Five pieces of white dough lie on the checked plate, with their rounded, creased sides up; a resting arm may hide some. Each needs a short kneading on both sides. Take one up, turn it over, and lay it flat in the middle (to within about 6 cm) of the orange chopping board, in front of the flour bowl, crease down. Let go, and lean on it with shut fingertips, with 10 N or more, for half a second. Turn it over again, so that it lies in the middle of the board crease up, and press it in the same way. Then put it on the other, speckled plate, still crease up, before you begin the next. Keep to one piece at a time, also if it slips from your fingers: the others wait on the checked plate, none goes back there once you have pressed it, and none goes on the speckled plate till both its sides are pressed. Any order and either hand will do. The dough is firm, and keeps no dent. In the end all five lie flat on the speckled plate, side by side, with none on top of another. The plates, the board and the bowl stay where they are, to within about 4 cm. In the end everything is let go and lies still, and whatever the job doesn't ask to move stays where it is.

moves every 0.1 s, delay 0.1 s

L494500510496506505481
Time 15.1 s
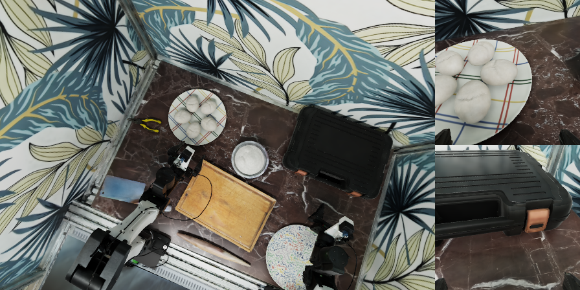C581 R612704217553537577584492446091 L481706276550540577582507443091

L487500521493512510481
L483497530490517514489
L486497528489522516500
L489507519485526517500
L489516513482528518500
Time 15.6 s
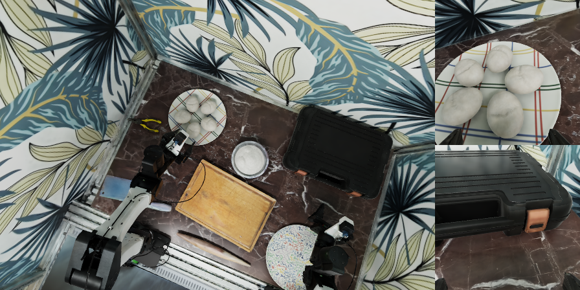C581 R612704217553537577584492446091 L474702290551550570575513435073

L487517510481528518500
L487514509481528517500
L486511508481527517500
L484510507481526517500
L489510496484520511500
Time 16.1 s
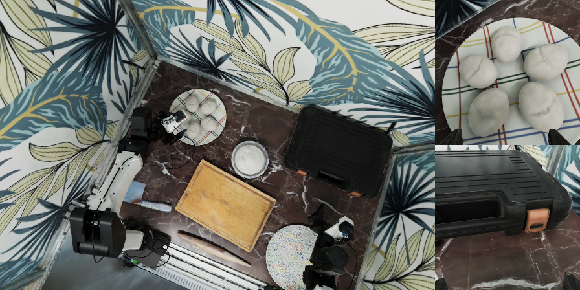C581 R612704217553537577584492446091 L466703306551574543550516415073

L489510492484519510500
L490509490484517509500
L490505500486516508500
L492504495489512506500
L491505492489510506500
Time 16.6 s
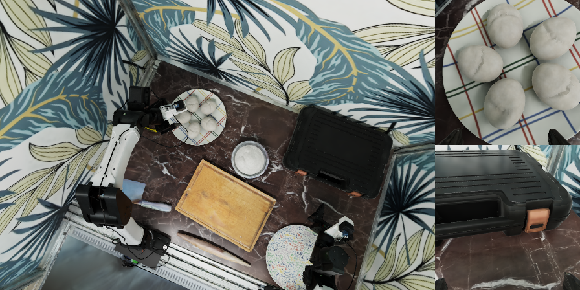C581 R612704217553537577584492446091 L463704310548584527533511406073

L491505491490509505500
L491504497491508505500
L491504497492508505500
L491504496492507505500
L491504495492507504500
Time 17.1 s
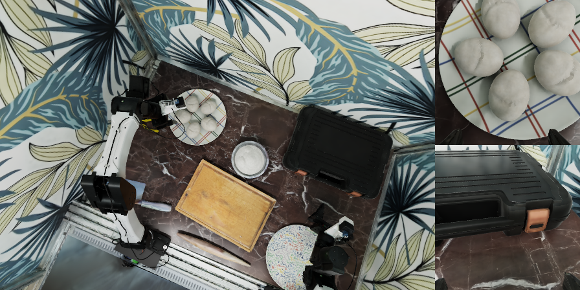C581 R612704217553537577584492446091 L461705312544588517524507403073

L491504495492506504500
L492504494492505503500
L494504492493503502500
L496504490494502501500
L497503490495502500500
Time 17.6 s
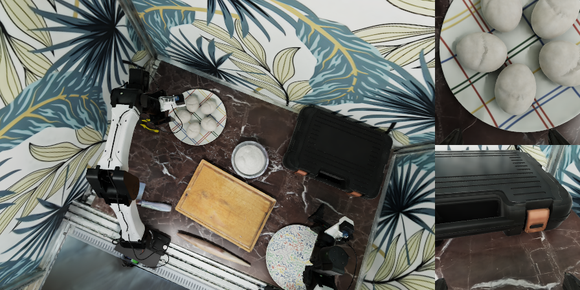C581 R612704217553537577584492446091 L459705314541590513519505402073

L497503492496501500500
L498502493496501500500
L498502495497501500500
L499502497
L500501498
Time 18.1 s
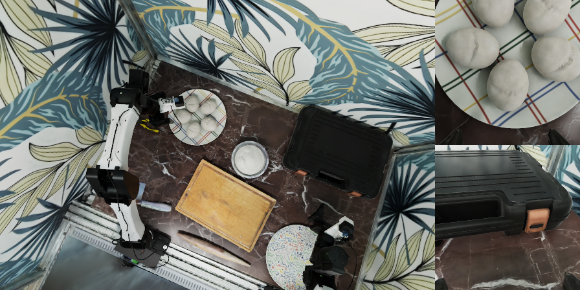C581 R612704217553537577584492446091 L458705312541591509517502402073

hold
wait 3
L507509503
L513519505
L518529505
L519534504
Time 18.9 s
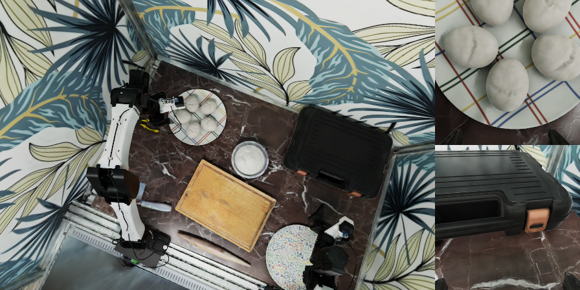C581 R612704217553537577584492446091 L458707313541591509517502401073

L517529502
L514523503
L511519504
L510518503
L508516501
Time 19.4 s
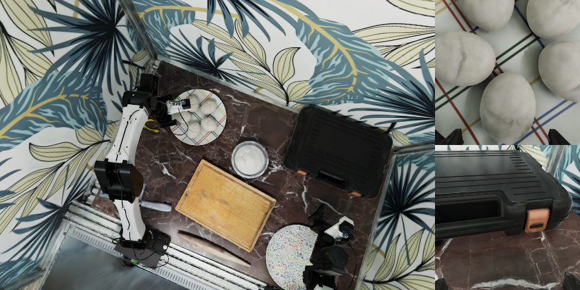C581 R612704217553537577584492446091 L463716314541591508516502401073

L508516499
L507515499
L507515498
L508516498
L508517497
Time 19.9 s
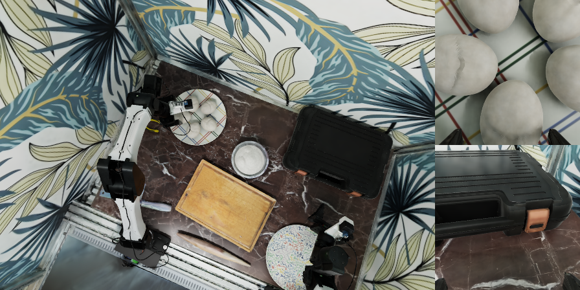C581 R612704217553537577584492446091 L465719314542591509516502401073

L507515498
L505513497
L504510497
L504508497
L503507497
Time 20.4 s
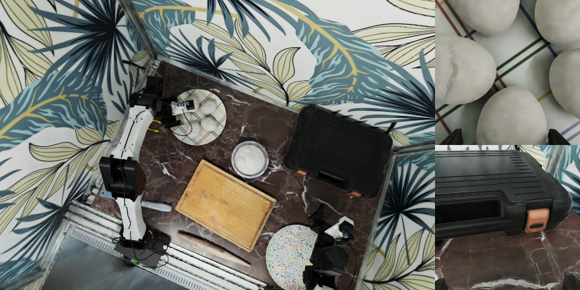C581 R612704217553537577584492446091 L466721315542590509516502401073

L504507497
L503506497
L502505497
L500503499
hold
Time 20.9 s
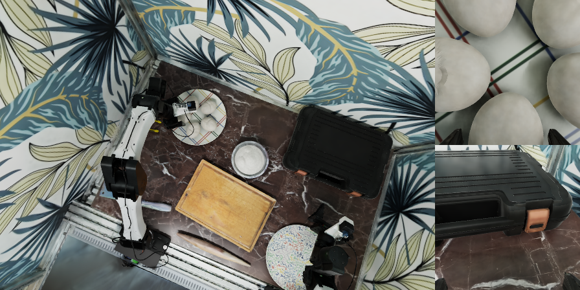C581 R612704217553537577584492446091 L467723314541591508517501401073

hold
hold
R494496500501496500500 L499499500500500499493
R488493500502492501500 L499499500500500499493
R483489500503488501500 L500499500500500499486
R480488500503486501500 L501499500500500499486
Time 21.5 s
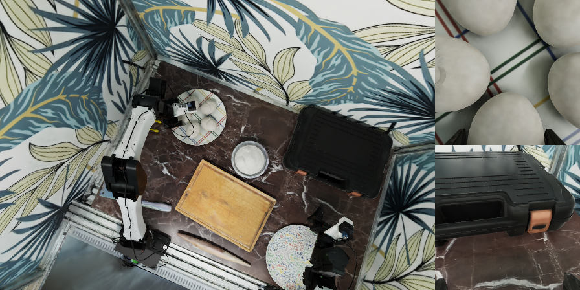C581 R610702217549535580586494450091 L467723314541591508517501402062

R479490500503486501500 L501499500500500499486
R478493500502485501500 L501499500500500499486
R477494499502485502500 L501485499495498497486
R477493500502485502500 L501470498491497494486
R476492500502485502500 L508460492488495491493
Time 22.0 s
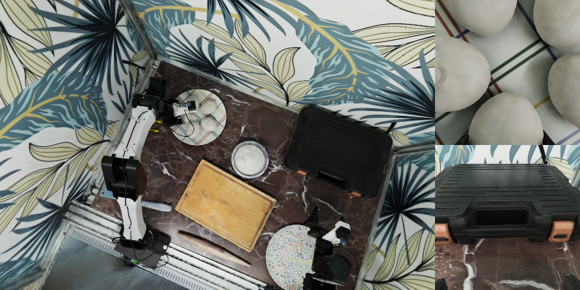C581 R603698218536532588593497463091 L467723314541591506518499402052

R476493500502484501500 L512454482486494489493
R476495499502484501500 L516458470483493488493
R476496498502484501500 L520462464482493488490
R475495498502484502500 L525463463482493488490
R475494498502484502500 L527459463484493488490
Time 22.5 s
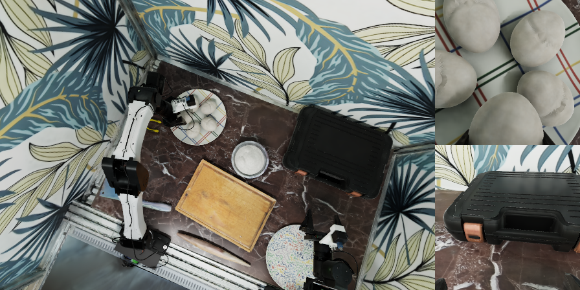C581 R595694218518528595598500482091 L471714308550586493525478406052

R475494499502484501500 L530456461486493487490
R474496498502485501500 L532453460487493487490
R474497498502485501500 L532453462488493486490
R473496498502484502500 L531456465489493486490
R474494498503484501500 L531460465488492486490
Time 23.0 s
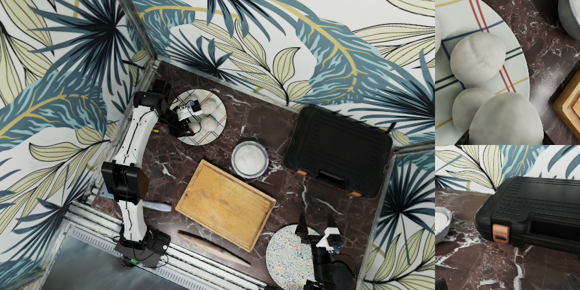C581 R588691218503525597600502497091 L479708295558579481529458414052

R473494498504484501500 L531463466488492486490
R473494498504484501500 L532463467489492486490
R472493498505484501500 L533463468490492486490
R471492499505483501500 L533463469490492485490
R470494499505483501500 L533464469490492485490
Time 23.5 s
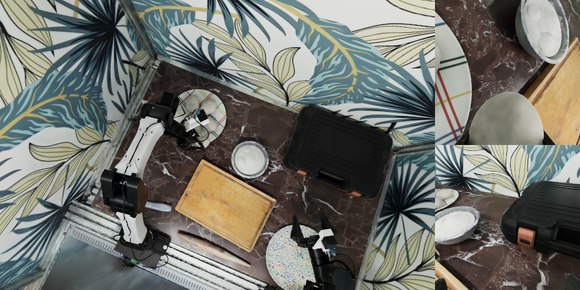C581 R579689218485520597599504515091 L490704279569567471531437429052

R470496499504483501500 L532465470490492485490
R470496498504483501500 L532466470490492485490
R471496498505483501500 L533466471490492484490
R471496498505483501500 L533466472490492484490
R471497498505483501500 L533466473490492484490
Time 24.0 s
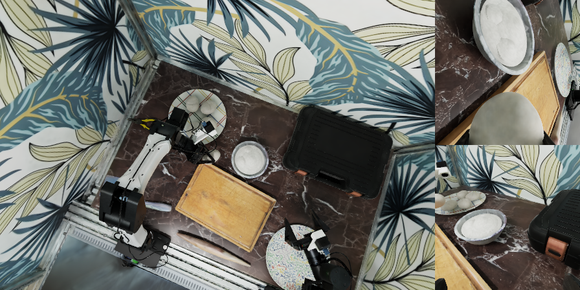C581 R570688218467516593594505532091 L501701264578554467530422445052

R470495498505483501500 L533467473490492483490
R471495498506484501500 L533467474490492483490
R472495498506484501500 L533466474490492483490
R473495498506484501500 L534465477491492482490
R473494498506484501500 L534464478492492482490
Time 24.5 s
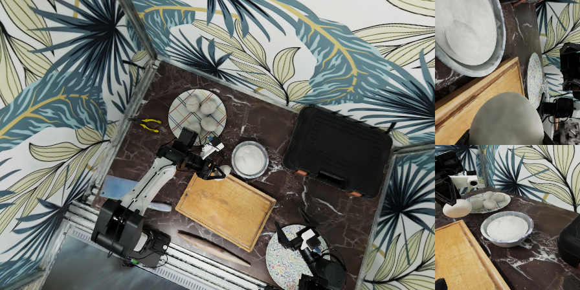C581 R562689217452512587588505547091 L509700251585541466528411463052

R472494498506484501500 L534463479492493481490
R472493499507484501500 L534461480493493481490
R473493500507484502500 L534459480494493480490
R474493500507484502500 L534457479494493480490
R482492500506488501500 L526456492500493482490
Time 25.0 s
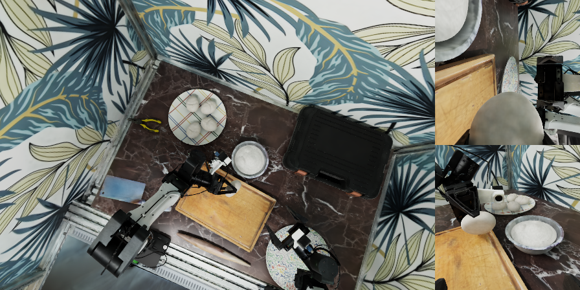C581 R552690217436507577577504564091 L521700235591524467521403488052

R483492500506489501500 L523458495501492483490
R484493500505489501500 L521464497500492484490
R482497500504489502500 L519472493499492486490
R487497500502492501500 L515477495500494489490
R489497499502493501500 L513475498501493489490
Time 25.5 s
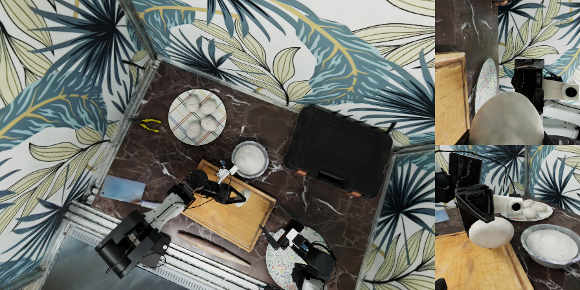C581 R547689216428503569569501572091 L528695228594513470513401497052

R490496500502494501500 L512474501503493489490
R490497500502494501500 L511478499503494489490
R491499500501495501500 L508481500503495491490
R492499500501495501500 L507481501503495491490
R492499501501495501500 L507479501503495491490
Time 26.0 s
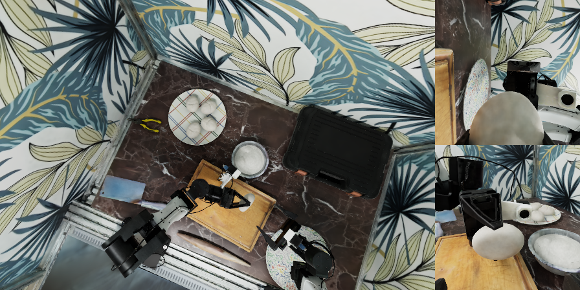C581 R545689216425502566566500575091 L530694226596509473509400501052

R492500501501495501500 L508480499503495490490
R492500501500495501500 L508481498503495491490
R493500500500495501500 L507481499503495491490
R494500501500496501500 L505480502504496491490
R495500501500497501500 L503480505505496491490
